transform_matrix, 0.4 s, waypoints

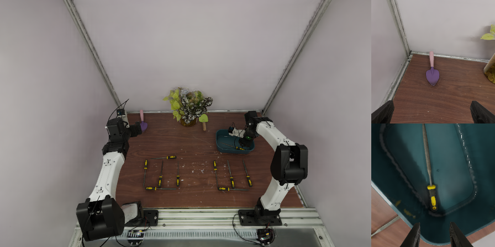R 386 -296 102, 17 0 -99, 84 -53 14, 38. L 400 365 275, 89 13 -44, 14 -99 1, 93. Camera -126 50 897, 65 1 -76, 0 -100 -2
right matrix: 0.522 0.836 0.169 0.386 0.849 -0.529 -0.002 -0.296 0.088 0.144 -0.986 0.102; gripper: 0.038
left matrix: 0.432 0.145 0.890 0.400 0.068 -0.989 0.128 0.365 0.899 0.005 -0.437 0.275; gripper: 0.093

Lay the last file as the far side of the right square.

right matrix: 0.412 0.893 0.180 0.408 0.908 -0.418 -0.006 -0.307 0.070 0.166 -0.984 0.095
left matrix: 0.433 0.144 0.890 0.400 0.067 -0.990 0.127 0.365 0.899 0.005 -0.438 0.275
